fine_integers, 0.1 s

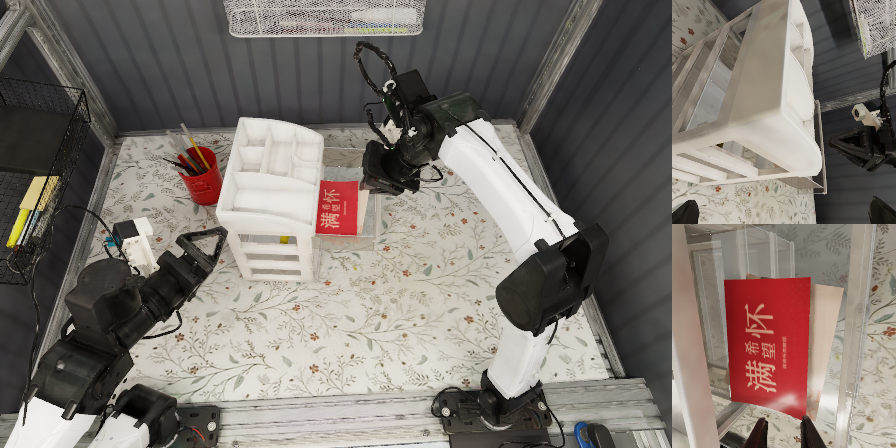R 364 -90 238, 19 42 -89, -12 -89 -45, 16. L 232 183 266, 82 -49 -30, 1 -52 86, 96. Camera -94 -2 851, 53 -3 -85, -5 -100 0
36446,-9043,23836,-26729,2204,-2215,1590,23201,18318,26554,19274,5680,9915,9615

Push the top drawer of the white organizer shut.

36634,-10770,25932,-25797,2312,-3022,1201,23177,18289,26541,19280,5667,9917,9636
